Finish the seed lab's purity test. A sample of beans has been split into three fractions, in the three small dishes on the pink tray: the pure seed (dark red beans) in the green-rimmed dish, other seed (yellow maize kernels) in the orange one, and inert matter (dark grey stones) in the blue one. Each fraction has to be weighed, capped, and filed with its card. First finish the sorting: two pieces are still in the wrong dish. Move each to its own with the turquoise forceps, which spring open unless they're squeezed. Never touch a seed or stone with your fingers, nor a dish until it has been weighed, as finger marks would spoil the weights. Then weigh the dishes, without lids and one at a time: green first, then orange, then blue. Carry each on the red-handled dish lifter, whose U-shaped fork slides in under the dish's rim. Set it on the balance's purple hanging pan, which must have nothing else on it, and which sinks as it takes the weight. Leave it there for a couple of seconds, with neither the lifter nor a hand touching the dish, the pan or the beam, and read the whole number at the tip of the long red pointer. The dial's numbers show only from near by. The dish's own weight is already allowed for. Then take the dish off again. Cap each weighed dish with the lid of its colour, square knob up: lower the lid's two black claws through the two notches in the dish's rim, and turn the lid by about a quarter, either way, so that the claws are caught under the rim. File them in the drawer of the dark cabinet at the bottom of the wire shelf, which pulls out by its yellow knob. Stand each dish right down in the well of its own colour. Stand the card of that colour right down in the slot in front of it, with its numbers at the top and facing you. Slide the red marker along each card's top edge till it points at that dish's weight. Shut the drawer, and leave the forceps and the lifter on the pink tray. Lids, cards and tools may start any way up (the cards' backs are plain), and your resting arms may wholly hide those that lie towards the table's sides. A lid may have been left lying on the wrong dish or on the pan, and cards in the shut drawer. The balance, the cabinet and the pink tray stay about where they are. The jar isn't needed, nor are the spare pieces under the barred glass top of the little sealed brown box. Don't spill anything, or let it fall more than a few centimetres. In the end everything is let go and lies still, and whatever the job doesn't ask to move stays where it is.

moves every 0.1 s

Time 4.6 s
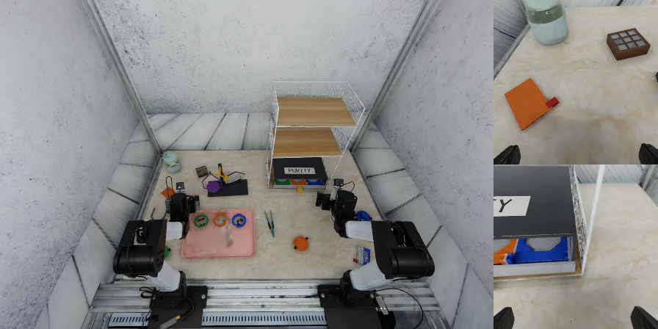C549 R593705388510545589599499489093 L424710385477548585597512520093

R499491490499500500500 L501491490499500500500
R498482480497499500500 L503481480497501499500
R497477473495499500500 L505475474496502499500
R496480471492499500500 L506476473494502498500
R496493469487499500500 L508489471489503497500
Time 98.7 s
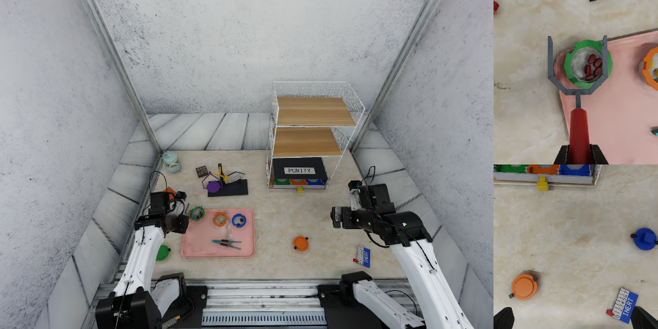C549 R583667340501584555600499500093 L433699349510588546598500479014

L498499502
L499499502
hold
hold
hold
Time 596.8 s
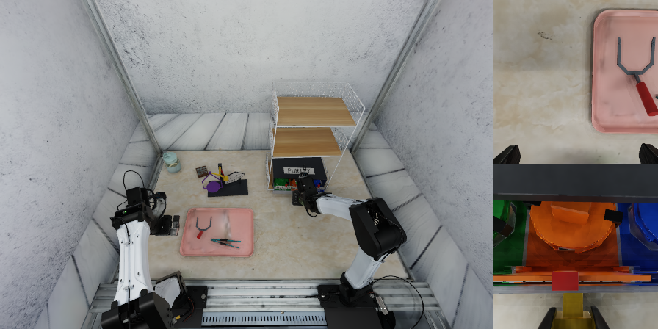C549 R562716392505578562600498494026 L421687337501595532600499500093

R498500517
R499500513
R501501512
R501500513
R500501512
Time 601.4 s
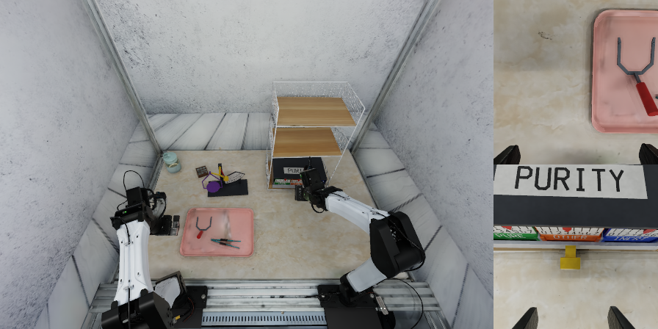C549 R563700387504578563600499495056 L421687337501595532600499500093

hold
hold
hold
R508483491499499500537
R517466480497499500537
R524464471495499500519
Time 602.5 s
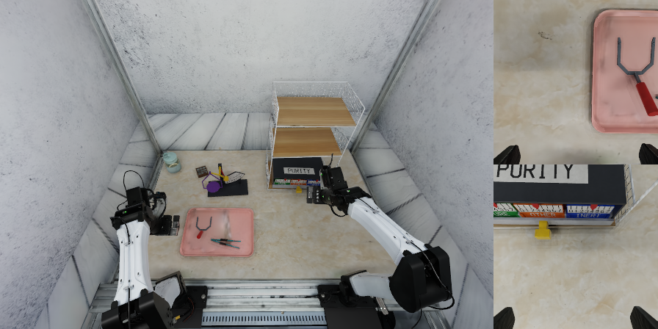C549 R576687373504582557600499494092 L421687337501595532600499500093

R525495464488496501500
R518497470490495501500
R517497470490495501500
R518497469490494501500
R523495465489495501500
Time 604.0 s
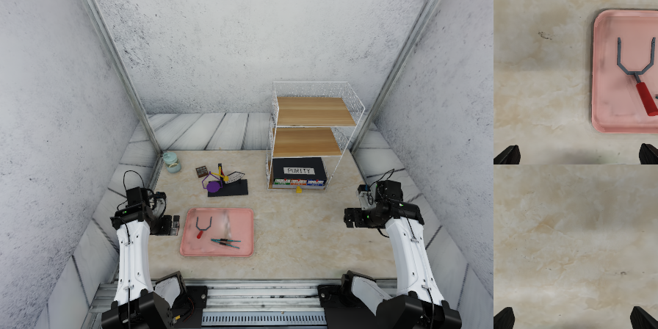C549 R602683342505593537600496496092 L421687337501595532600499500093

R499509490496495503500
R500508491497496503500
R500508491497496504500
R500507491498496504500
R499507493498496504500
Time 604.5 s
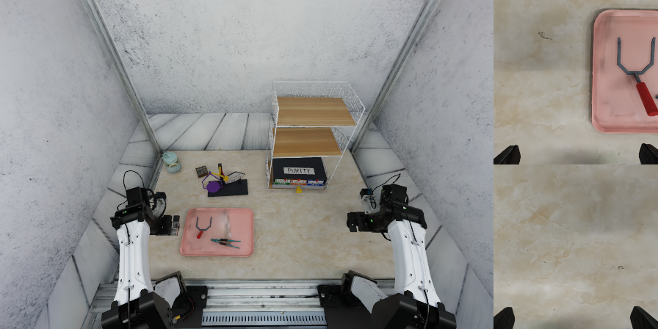C549 R604685339504594535600496497092 L421687337501595532600499500093

R496506495498496503500
R495504497498496503500
R494504498498497504500
R495503498498498504500
R495503499498498504500
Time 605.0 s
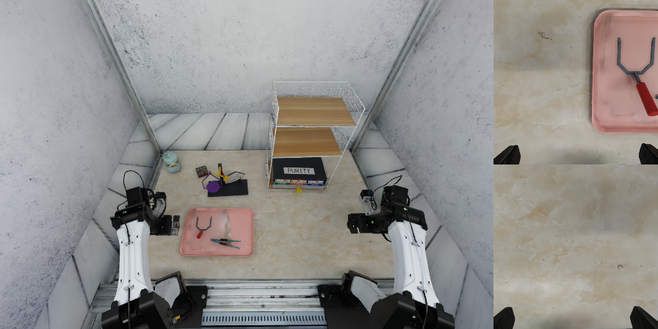C549 R605686338504594534600497498092 L421687337501595532600499500093

R495503499499498504500
R496503499499498503500
R497502500
R498502500
R499502500
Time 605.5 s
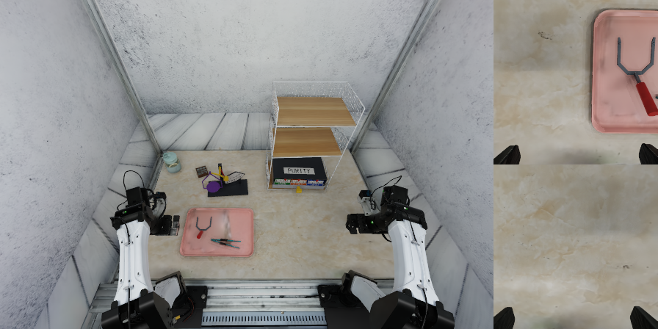C549 R603686338501594534600499500092 L421687337501595532600499500093

hold
hold
hold
hold
hold
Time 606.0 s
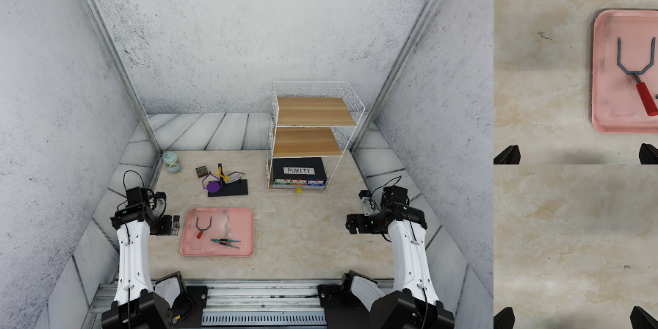C549 R603686338500594533600500500092 L421687337501595532600499500093

hold
hold
hold
hold
hold
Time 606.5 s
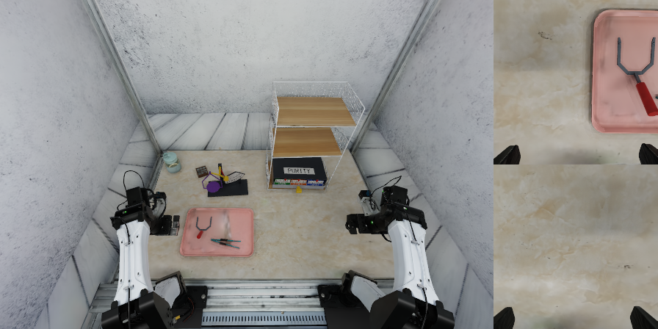C549 R603687338500594533600500500092 L421687337501595532600499500093

hold
hold
hold
hold
hold
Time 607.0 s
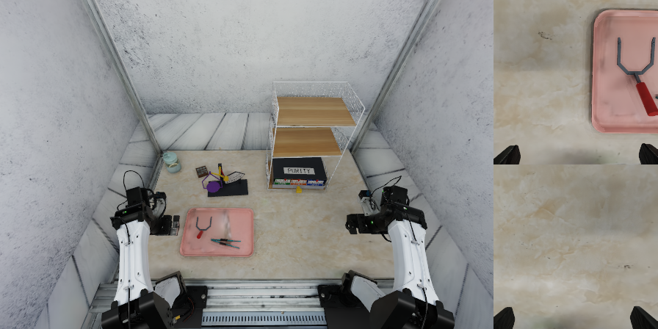C549 R603687338500594533600500500092 L421687337501595532600499500093

done
